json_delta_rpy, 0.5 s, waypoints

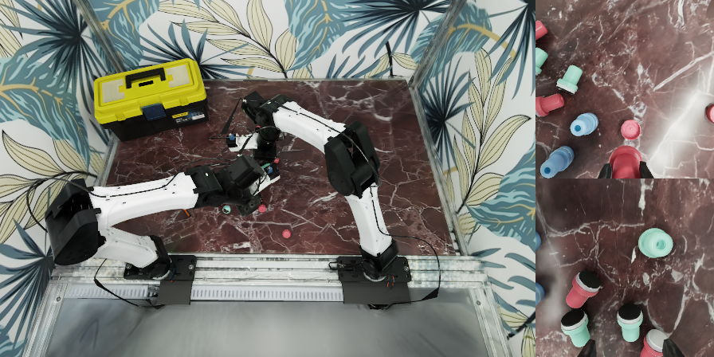R 336 22 72, 1 22 -98, 100 1 1, 44. L 180 28 106, 30 -38 -88, -84 -54 -5, 17. Camera -159 -24 879, 46 2 -89, 1 -100 -2

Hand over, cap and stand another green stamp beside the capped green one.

{"right": {"position": {"x": 10.2, "y": 2.9, "z": -7.6}, "rotation": {"roll": -1.7, "pitch": -3.0, "yaw": 3.1}}, "left": {"position": {"x": -1.2, "y": -0.5, "z": -13.6}, "rotation": {"roll": 0.3, "pitch": 2.6, "yaw": -0.2}, "grip": 0.00}}
